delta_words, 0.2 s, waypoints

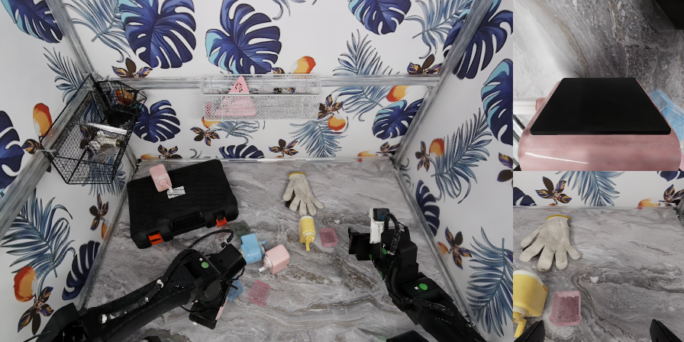R 310 694 401, -2 45 89, 100 0 2, 80. L -114 797 232, 0 100 4, 34 -4 94, 77. Camera 872, 0 74 67, 100 0 0

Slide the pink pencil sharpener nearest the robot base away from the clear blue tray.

R right 0 tipaway 0 open 1 L right 27 up 31 near 3 tipnear 1 cw 12 tipleft 1 close 41
